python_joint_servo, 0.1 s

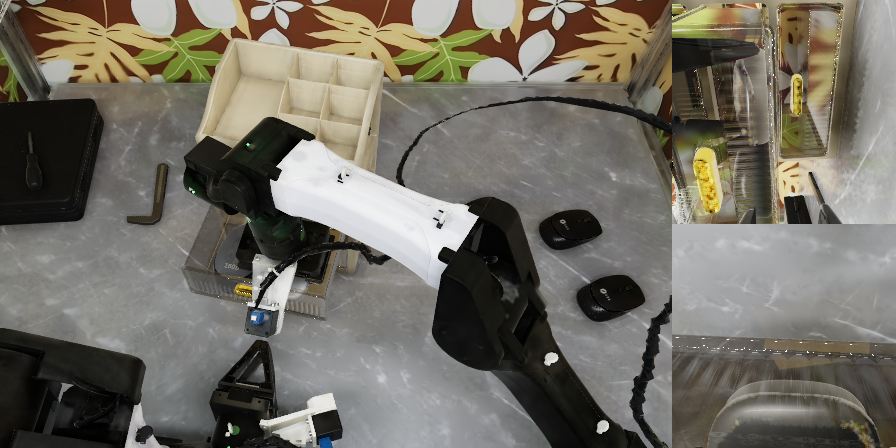R joints 56 135 131 -87 9 -111, 267 59 109, 11 -9 -99, 24 97 -6, 62. L joints -92 99 6 70 -81 68, 158 96 90, 98 -17 -8, -7 2 -100, 27. Camera -125 4 779, 57 0 -82, 0 -100 0
right.servo_j([0.981, 2.351, 2.293, -1.517, 0.152, -1.936])
right.gripper.move(0.062)
left.servo_j([-1.607, 1.731, 0.107, 1.220, -1.416, 1.179])
left.gripper.move(0.027)

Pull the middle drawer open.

right.servo_j([0.981, 2.318, 2.324, -1.534, 0.162, -1.937])
left.gripper.move(0.028)
